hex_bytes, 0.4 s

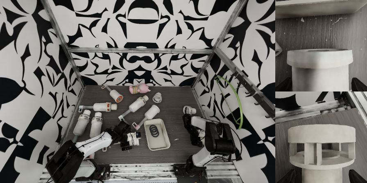R 489 870 286, 63 73 -26, -28 -10 -95, 79. L -16 856 275, 49 86 13, 11 9 -99, 87. Camera 900, 3 76 65, 100 -4 0

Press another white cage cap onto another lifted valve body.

8008008008008008001607FD80680880080080000D
